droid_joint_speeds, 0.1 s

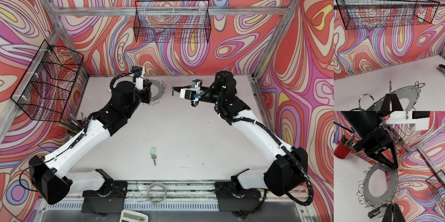R joints 26 75 65 3 -45 -53, 303 -27 374, 32 94 -10, 67 -15 72, 2. L joints -37 68 64 -7 -19 -3, 350 101 366, 93 -31 -21, -32 -95 0, 2. Camera -184 -1 937, 56 2 -83, 1 -100 -2

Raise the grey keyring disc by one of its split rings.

[0.00, -0.01, -0.05, -0.02, -0.01, 0.00, 1.00, 0.00, 0.02, 0.00, -0.07, 0.00, -0.01, 1.00]
